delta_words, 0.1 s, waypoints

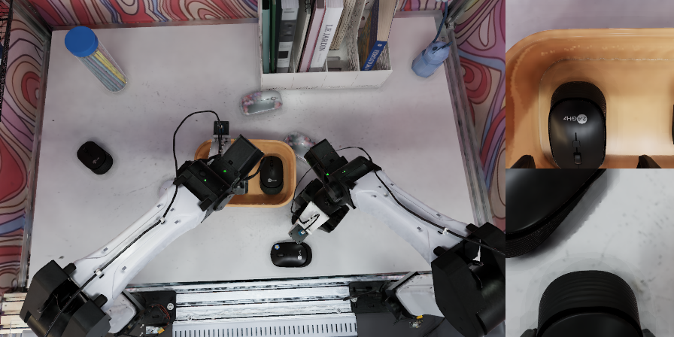R 137 814 70, -26 93 -24, -72 -2 69, 59. L -71 741 161, -5 93 36, 100 6 -1, 67. Camera 834, 0 97 22, 100 0 0

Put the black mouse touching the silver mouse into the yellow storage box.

R right 1 up 7 near 3 tipnear 1 tipright 1 close 41 L left 12 up 33 near 10 tipnear 1 ccw 1 tipleft 2 open 16
